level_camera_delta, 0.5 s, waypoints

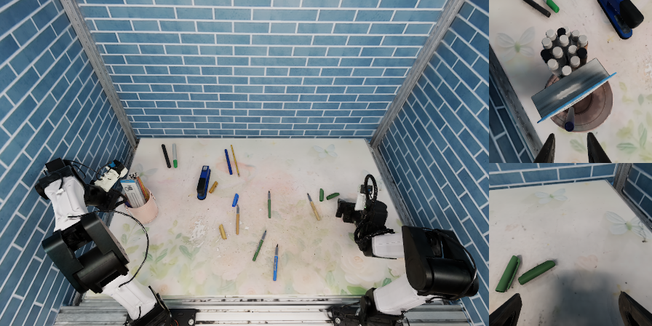R 421 827 497, 11 46 88, 99 1 -13, 92. L -401 724 449, 28 84 46, 87 -2 -49, 30. Camera 888, 1 77 64, 100 -1 0

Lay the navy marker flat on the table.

R500500500 L502533508500489496501
